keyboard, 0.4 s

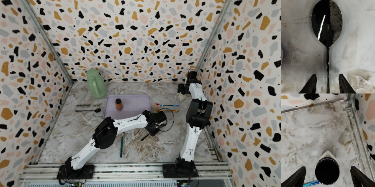R 371 772 674, 11 86 50, 98 0 -22, 77. L 99 864 371, 16 98 14, 62 1 -79, 39. Camera 886, 1 77 64, 100 -2 0

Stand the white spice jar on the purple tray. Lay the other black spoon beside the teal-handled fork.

R> x61 L> f1 x39
